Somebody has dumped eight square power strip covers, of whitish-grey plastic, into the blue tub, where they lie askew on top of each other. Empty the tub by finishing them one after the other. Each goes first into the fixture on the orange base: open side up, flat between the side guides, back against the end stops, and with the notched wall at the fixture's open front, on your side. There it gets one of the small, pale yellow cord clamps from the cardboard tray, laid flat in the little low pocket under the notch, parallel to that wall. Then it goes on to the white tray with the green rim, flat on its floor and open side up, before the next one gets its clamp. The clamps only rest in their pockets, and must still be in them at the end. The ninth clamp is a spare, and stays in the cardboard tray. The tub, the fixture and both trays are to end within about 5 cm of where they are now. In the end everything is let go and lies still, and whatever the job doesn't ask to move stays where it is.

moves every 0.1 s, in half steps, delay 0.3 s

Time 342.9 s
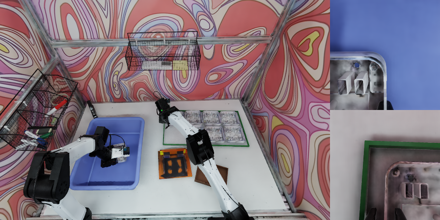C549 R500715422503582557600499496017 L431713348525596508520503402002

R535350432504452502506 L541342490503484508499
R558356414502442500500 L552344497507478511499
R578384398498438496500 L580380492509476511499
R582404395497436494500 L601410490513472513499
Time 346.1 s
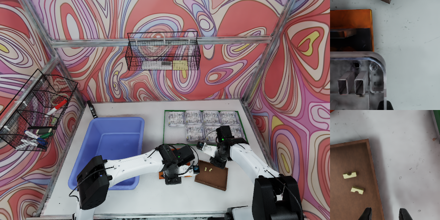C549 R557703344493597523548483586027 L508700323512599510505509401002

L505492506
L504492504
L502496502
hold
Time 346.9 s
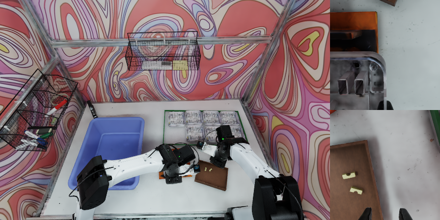C549 R557702345493597524548483586027 L508699324513598512507511401002

L506524503
L506532503498500502499
L504532502
L500532500496500504499
L498526500
L498522498496500504499
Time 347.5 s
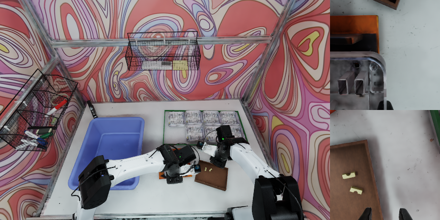C549 R557702345493597524548483586027 L509701325513598512507511401002

L498516498
L498514498
L498510498
L498508498
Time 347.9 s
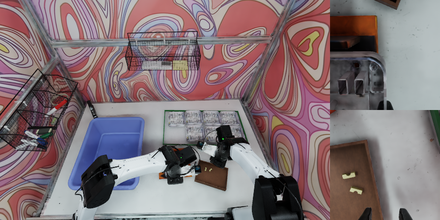C549 R557702345493597524548483586027 L509704325512599511507511401002

L498506498
L498506498
L498506498
L498504498
hold
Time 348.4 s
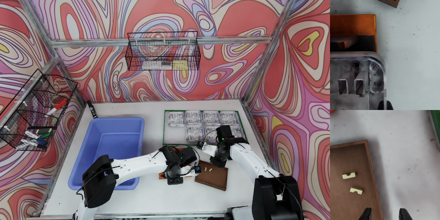C549 R557702344493597523548483586027 L509705325511599511506510401002

hold
L510498501502504496499
L520496502503506492499
L522498504501506488499
L521502504497506486499
L521500506496506482499
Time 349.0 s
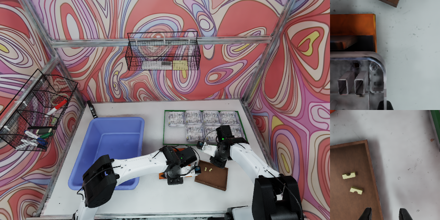C549 R557702344493597523548483586027 L510705325512599511507511401002

L527496505494506477499
L523502508491506473499
L521504510491506471499
L515504511491506473499
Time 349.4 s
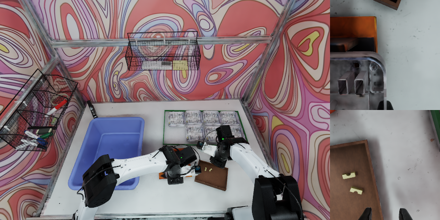C549 R557702344493597523548483586027 L510706325513599510506509401002

L509498509494504477499
L505498508496504482499
L498500504497502488499
L498494502499502492499
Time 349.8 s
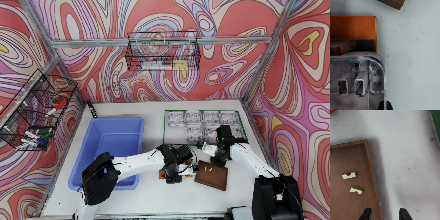C549 R557702344493597523548483586027 L509710326519598504507502400002

L498490500499502494499
L498488500499502494499
L498488498499502494499
L498488500499502494499
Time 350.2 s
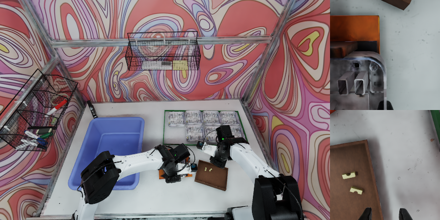C549 R557702344493597523548483586027 L510712327522598503508501400002

L498488498
L498486500
L500486500
L500488500
L500492500
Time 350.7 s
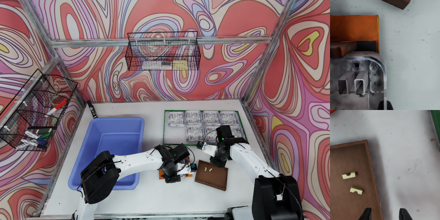C549 R557702344493597523548483586027 L509712327523597502507500400002

hold
hold
hold
L499506508502500502499
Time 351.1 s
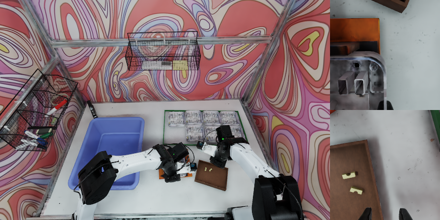C549 R557702344493597523548483586027 L510710327525597502507501400002

L500510518
L498514524504498502499
L501518528504498504499
L501520526504498504499
L500522524505498506499
L500524520503498506514
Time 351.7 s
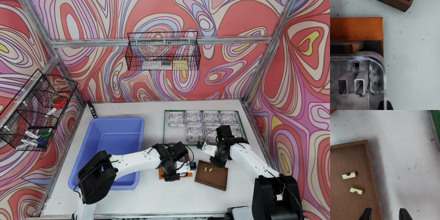C549 R557702344493597523548483586027 L509710329526597503507501400002

L500524518503498506508
L499524514501498506505
L501524506499500506500
L502524498497500506529
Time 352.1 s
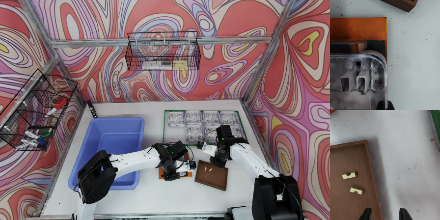C549 R557702344493597523548483586027 L509710330526597503507501400011

L501524492495502507529
L501522492495502507516
L501520492497502506500
L505494491500500500500
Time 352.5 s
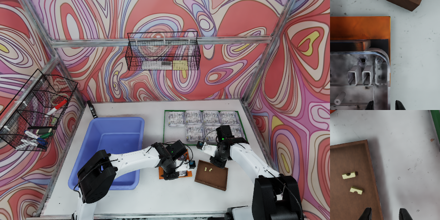C549 R557702344493597523548483586027 L509710330526597503507501400037

L507470491504498496500
L497436494505490493500
L483408496507480491500
R487506495498494498500 L440400504504456496500
R475510491496488498500 L397408515498434504500
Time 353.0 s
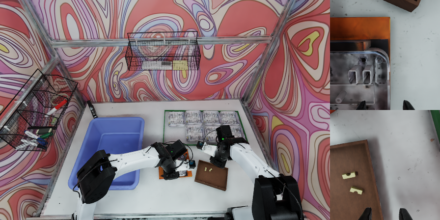C549 R557702344493597523548483586027 L509706330528596504508502400038

R454518485494480499500 L359432520493416509500
R438526480490474497500 L338448533493406513500
R442526480490474497500 L330460531491402513500
R454524481490480497500 L334460527491404513500
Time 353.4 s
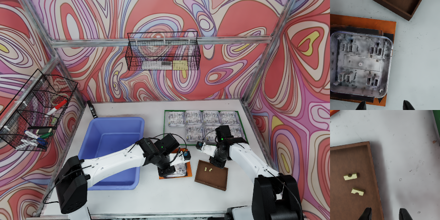C549 R555703344492597522545484588027 L499687331533593514530503405038

R475512489496488498500 L336460527491404511500
R485506493500494498500 L336460525491406511500
R494502499 L335462523491408509500
R494502499 L337460523491408509500
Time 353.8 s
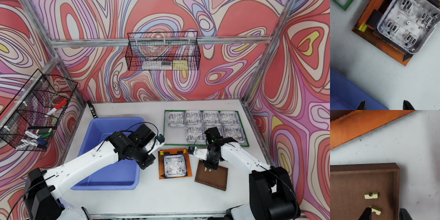C549 R547707341490598516534489593027 L474676337523594525571501429038

R496502496 L348454526493412507500
R496502496 L356446531496416504500
R498502498 L389450533500434504500
L417460531504452504500
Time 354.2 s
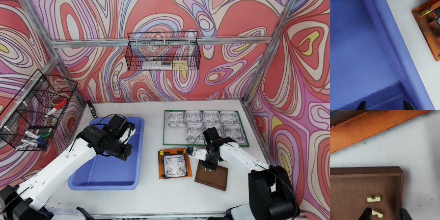C549 R546707341490598515533489594027 L448669342510595530595500469038

L456478519502472504500
L477494510499484506500
L489498507499492506500
L491498509499494506500
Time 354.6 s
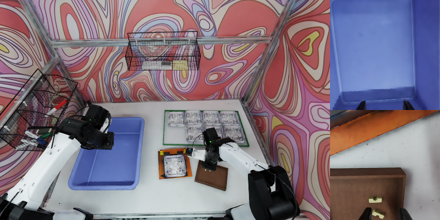C549 R546707341491598515532488594027 L434662347502594534600499497038

L491498509499494506500
L491498511499494506500
L493502509498494504500
L495506507498496504500
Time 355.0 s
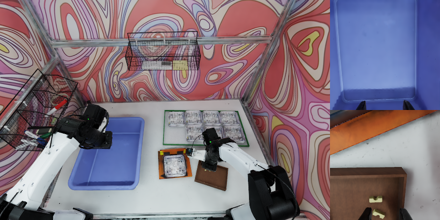C549 R546707341491598515532488594027 L433661347502594534600499498038

L496506502
hold
hold
hold
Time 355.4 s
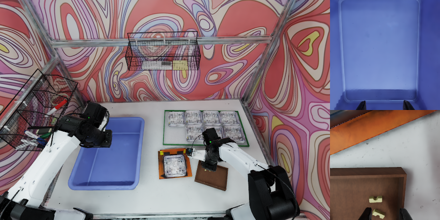C549 R546707341491598515533488594027 L432661348499594534600501501038

hold
R498512496494500499500
R497526494488500497500
R499538490481502496500
R499542490479502496500
R499534492484502498500
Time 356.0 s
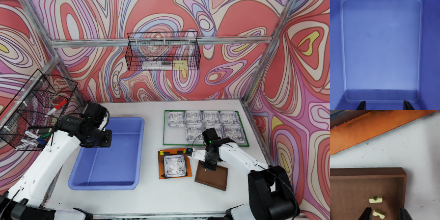C549 R546708340492599514532490594027 L432661348498594534600501501038

R499528494488500497500
R498514498492500499500
R498508502
R498502504
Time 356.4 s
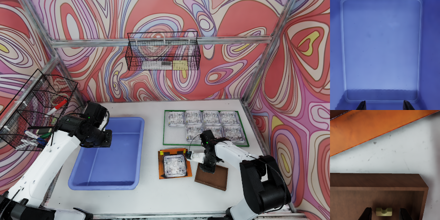C549 R546715338494600504533498594027 L432661348498594534600501501038

R498500504
R498498504
R498498504
R498498504
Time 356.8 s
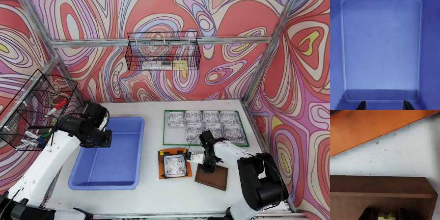C549 R546716338495600502533500594027 L432661348498594533600501501038

hold
hold
hold
hold
hold
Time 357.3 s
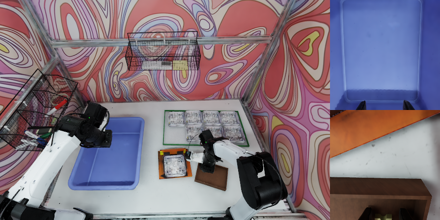C549 R546715339494600503533499594027 L432661348498594533600501501038

hold
hold
hold
hold
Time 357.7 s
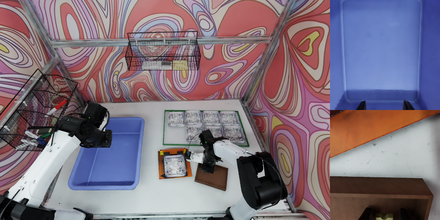C549 R546715338495600502533500594027 L432661348498594533600501501038

R500504500500500500493
R500506498498500498493
R500506498498500498491
R500504500500500500494
hold
R502504498
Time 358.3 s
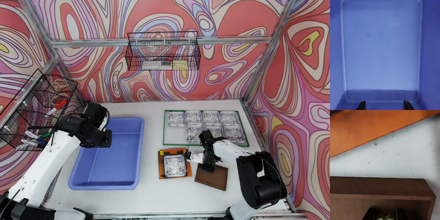C549 R546716338495600501533501594019 L432661348498594533600501501038

R502504498
hold
R500504498500500500494
R500504498500500500494
R502504498500500500495
R502502498
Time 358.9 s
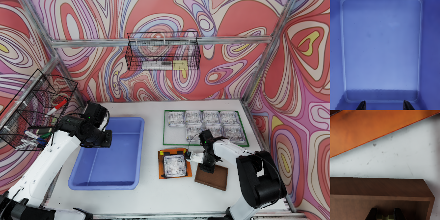C549 R546716338495600501533501594015 L432661348498594533600501501038

R500502498
R500482502506502501506
R499462506514504503500
R497432508519520504500
R491406511522534504500
R474416503512558499500
R457430496502576496500
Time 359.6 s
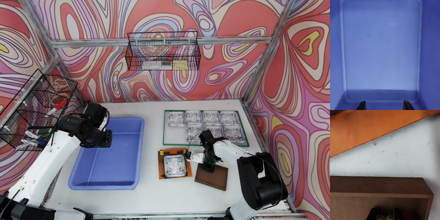C549 R546713339494600506535497594015 L432661348499594533600501501038

R443456492492588497500
R440472488488598497500
R438486486484600500500
R434490487484598500500
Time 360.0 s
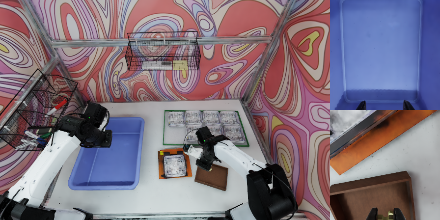C549 R538702339494599511559494581015 L432661348499594533600501501038

R431488489486598503500
R427488491488596505500
R429492491490588505500
R431496491490578505500
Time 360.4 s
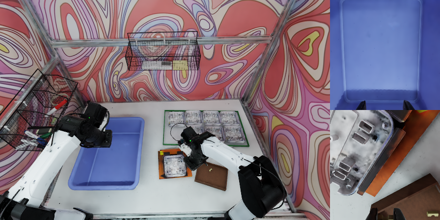C549 R526702336497600504587501549015 L432661348499594533600501501038

R449508493490554501500
R467518495492532497500
R482512502496518496500
R488500505500510498500
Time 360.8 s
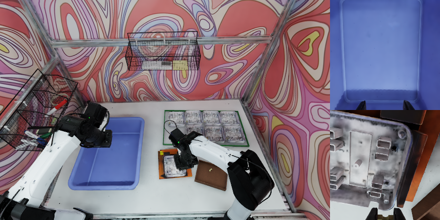C549 R516704334496600499599505515015 L432661348499594533600501501038

R489488511504504500500
R489486511506502499500
R491486511
R493488509
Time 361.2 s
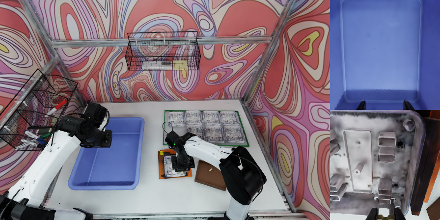C549 R515707333497600495600503508015 L432661348499594533600501501038

R495490509
R500494504
hold
R506502499
